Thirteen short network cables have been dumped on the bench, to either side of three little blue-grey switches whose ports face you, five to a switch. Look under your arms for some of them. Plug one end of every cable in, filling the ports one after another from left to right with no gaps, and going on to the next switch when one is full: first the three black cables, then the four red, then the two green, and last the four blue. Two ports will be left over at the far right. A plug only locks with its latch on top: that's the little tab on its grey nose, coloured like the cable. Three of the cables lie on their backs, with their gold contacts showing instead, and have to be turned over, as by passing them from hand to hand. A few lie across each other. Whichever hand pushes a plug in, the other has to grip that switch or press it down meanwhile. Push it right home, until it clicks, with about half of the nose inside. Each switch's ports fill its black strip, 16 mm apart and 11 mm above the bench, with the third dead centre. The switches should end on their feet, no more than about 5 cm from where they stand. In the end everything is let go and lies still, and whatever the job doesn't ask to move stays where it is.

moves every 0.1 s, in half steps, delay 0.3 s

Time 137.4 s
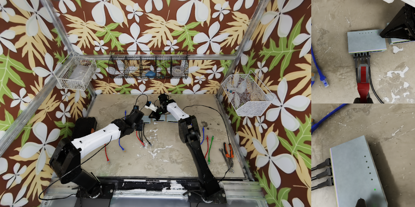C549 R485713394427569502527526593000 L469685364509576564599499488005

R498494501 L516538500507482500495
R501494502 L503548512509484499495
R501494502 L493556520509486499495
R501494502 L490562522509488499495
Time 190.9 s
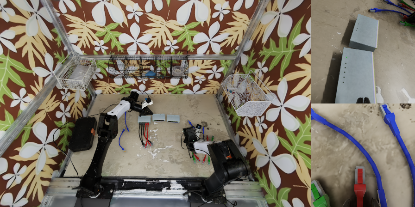C549 R565721352533577556586500450024 L492705397587548490504474403000

hold
R500500500502502499476
R500500500502502499476
R502500499500502500491
hold
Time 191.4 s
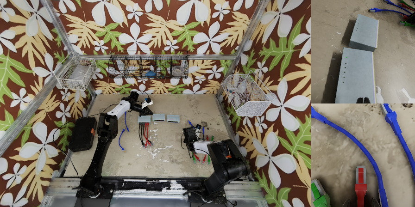C549 R565721352532577556587500450017 L492705397587548490504474404000

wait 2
R501492497
R501484497 L498500501
R502454496 L498502501
R503424498 L499506503
R500416504 L501506502
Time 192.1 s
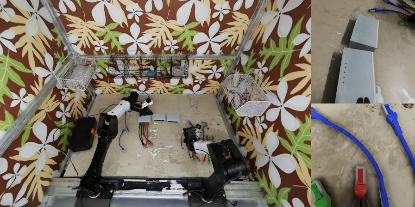C549 R565721352532577556587500450005 L492705397587548490504474404000

R491404512 L501510502
R489410504502498499496 L502514503
R487404498 L502516503
R471402501502494499496 L502520503
